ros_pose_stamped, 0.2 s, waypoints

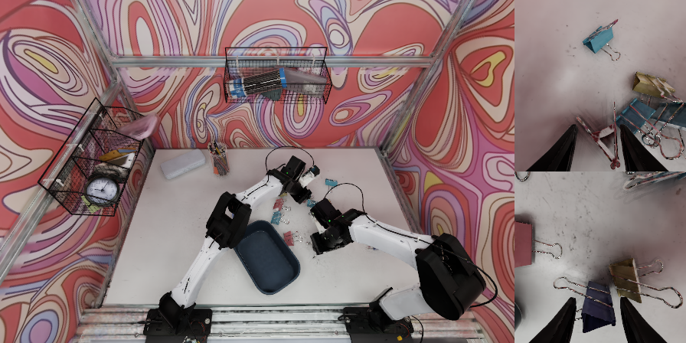R 227 -170 39, 16 5 -99, 28 -96 0, 51. L 456 -134 41, 29 -56 -78, -88 -48 2, 49. Camera -124 63 884, 64 0 -77, -1 -100 0
right_pose: {position: {x: 0.2274, y: -0.1701, z: 0.0393}, orientation: {x: -0.986, y: -0.142, z: -0.084, w: 0.012}}
right_gripper: {position: 0.0514}
left_pose: {position: {x: 0.4560, y: -0.1342, z: 0.0408}, orientation: {x: 0.813, y: -0.477, z: 0.282, w: 0.179}}
left_gripper: {position: 0.0492}

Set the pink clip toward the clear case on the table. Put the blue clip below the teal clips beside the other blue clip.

right_pose: {position: {x: 0.2275, y: -0.1701, z: 0.0394}, orientation: {x: -0.986, y: -0.142, z: -0.084, w: 0.012}}
right_gripper: {position: 0.0146}
left_pose: {position: {x: 0.4560, y: -0.1345, z: 0.0410}, orientation: {x: 0.813, y: -0.477, z: 0.281, w: 0.179}}
left_gripper: {position: 0.0070}
